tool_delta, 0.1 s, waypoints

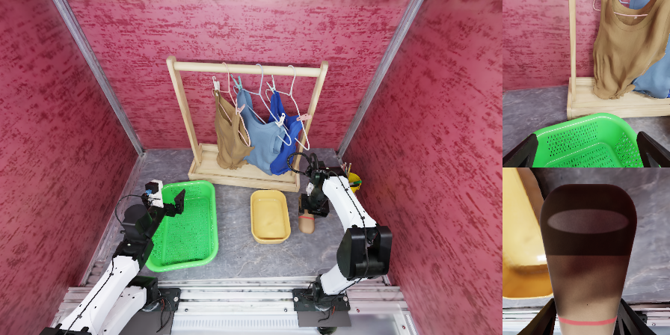R 247 751 390, -7 100 -4, 99 6 -14, 60. L -283 668 438, 20 12 97, 98 -5 -20, 96. Camera 899, 2 77 64, 100 -3 0

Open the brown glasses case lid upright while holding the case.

R462402460514491551490 L480597464459507511493
